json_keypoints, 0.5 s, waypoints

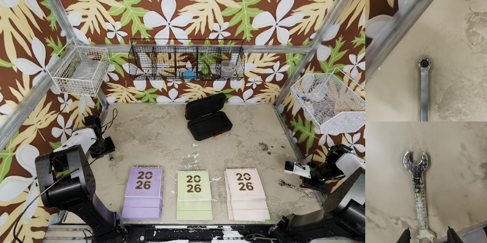R 197 -470 63, 6 4 -100, 89 -45 3, 38. L 345 435 61, 19 12 -98, 53 -85 0, 38. Camera -45 62 795, 63 0 -78, 0 -100 0
{"right": {"points": [190.6, -474.8, 183.0, 171.6, -457.1, 62.3, 223.3, -483.5, 64.3]}, "left": {"points": [322.5, 421.1, 178.0, 360.4, 410.6, 61.0, 329.2, 459.9, 61.0]}}

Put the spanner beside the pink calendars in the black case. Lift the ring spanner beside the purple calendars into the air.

{"right": {"points": [188.4, -475.1, 184.4, 165.9, -454.8, 64.7, 218.2, -481.0, 64.7]}, "left": {"points": [321.6, 420.6, 178.8, 359.1, 410.1, 61.6, 327.9, 459.2, 61.7]}}
